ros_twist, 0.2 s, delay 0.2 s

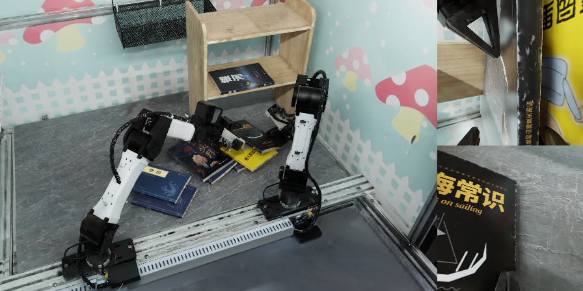R 325 -394 30, 79 32 -53, 42 -91 8, 0. L 342 -261 57, 15 -88 -44, -15 42 -89, 52. Camera -726 236 1018, 70 -28 -66, -36 -93 1

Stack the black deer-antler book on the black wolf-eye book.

right_twist: {linear: {x: 0.000, y: 0.000, z: 0.000}, angular: {x: 0.00, y: 0.00, z: 0.00}}
right_gripper: {position: 0.000}
left_twist: {linear: {x: -0.006, y: 0.009, z: -0.002}, angular: {x: -0.05, y: -0.02, z: 0.00}}
left_gripper: {position: 0.027}
